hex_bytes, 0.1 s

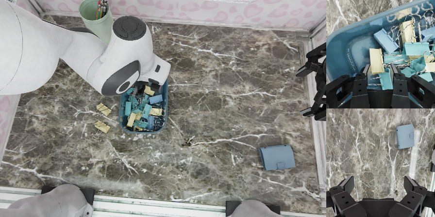R 316 442 163, -1 100 1, -6 1 -100, 85. L -68 694 276, 0 100 -1, -36 -1 -93, 34. Camera 754, 0 96 28, 100 0 0

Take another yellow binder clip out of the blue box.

80080080080080080000680080080080080080099D
